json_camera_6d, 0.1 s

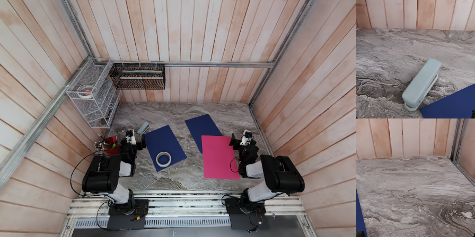R 396 114 911, 17 -65 74, 98 14 -11, 94. L -269 115 921, -3 -63 78, 100 -5 0, 94. Camera 892, 0 -63 -78
{"right": {"position": [0.396, 0.114, 0.911], "rotation": [0.027, -0.744, -0.668, 0.984, 0.136, -0.112], "gripper": 0.094}, "left": {"position": [-0.269, 0.115, 0.921], "rotation": [-0.043, -0.778, -0.627, 0.999, -0.052, -0.004], "gripper": 0.094}}

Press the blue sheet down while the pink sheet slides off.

{"right": {"position": [0.392, 0.117, 0.912], "rotation": [0.030, -0.771, -0.636, 0.985, 0.132, -0.114], "gripper": 0.094}, "left": {"position": [-0.260, 0.113, 0.924], "rotation": [-0.042, -0.788, -0.615, 0.999, -0.054, 0.000], "gripper": 0.094}}
